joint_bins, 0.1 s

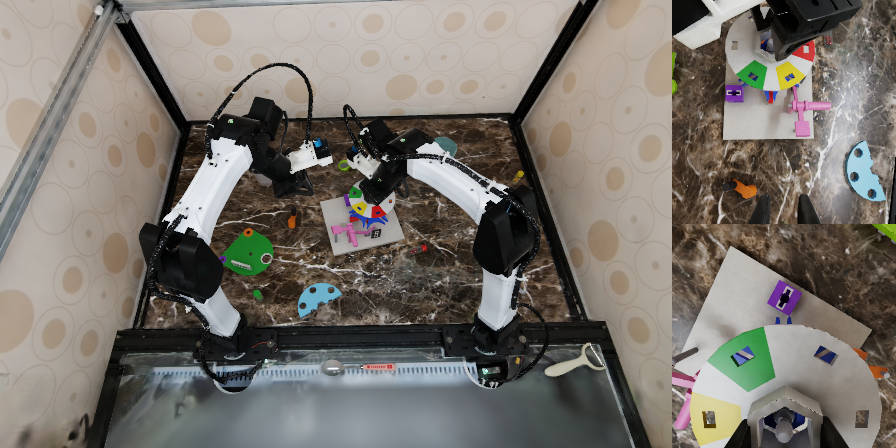R joints 36 112 99 -62 -2 -7, 350 -47 147, 20 19 -96, 68 -73 0, 42. L joints -17 98 98 -76 31 55, 309 115 240, 4 -55 -84, -98 -20 8, 17. Camera -150 43 923, 47 1 -88, -2 -100 -2

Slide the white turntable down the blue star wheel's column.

128 129 128 128 128 128 0 128 128 128 128 128 128 48
